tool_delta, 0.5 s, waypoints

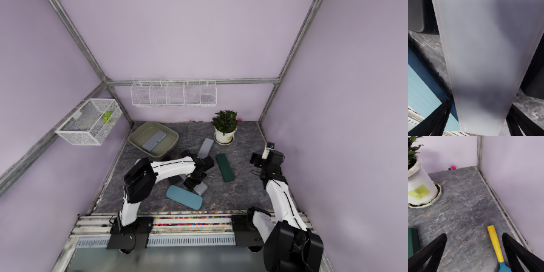R 345 651 369, 24 59 77, 95 0 -30, 89. L -56 769 253, -7 99 -7, 66 10 75, 80. Camera 794, 0 77 63, 100 0 0

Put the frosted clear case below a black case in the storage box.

R500500500500500500500 L498504496498499501501
